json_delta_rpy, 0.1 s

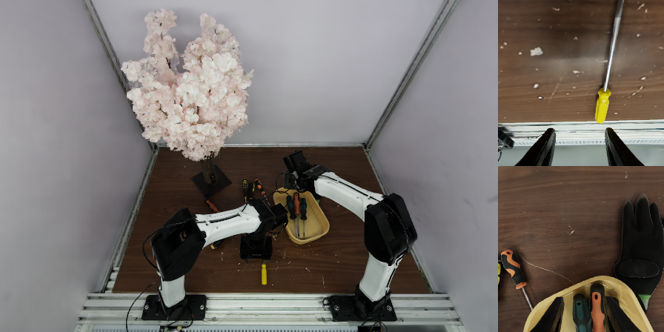R 435 -122 125, 58 -4 -81, -8 -100 -1, 38. L 135 42 73, -26 1 -97, -4 -100 0, 49. Camera -116 65 881, 64 0 -77, 0 -100 0

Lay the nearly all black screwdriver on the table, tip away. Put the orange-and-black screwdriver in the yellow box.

{"right": {"position": {"x": 3.7, "y": 11.3, "z": -5.2}, "rotation": {"roll": -0.3, "pitch": 0.5, "yaw": 1.5}}, "left": {"position": {"x": 6.0, "y": 10.7, "z": -0.1}, "rotation": {"roll": -0.1, "pitch": -0.8, "yaw": -2.3}, "grip": 0.54}}
